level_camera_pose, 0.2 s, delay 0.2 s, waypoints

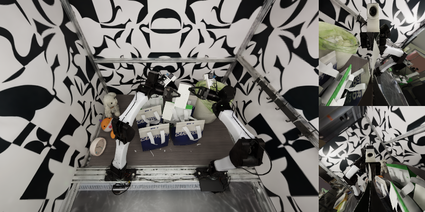R 192 454 495, -95 -11 28, 17 59 79, 0. L 121 490 481, 96 12 -24, -13 -58 -80, 0. Camera 893, 1 78 63, 100 -1 0
R548613374405489528517559579000 L530623370596512476487442420000

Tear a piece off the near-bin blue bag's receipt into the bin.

R552613374405488528516558580000 L530622369596510474484442420000
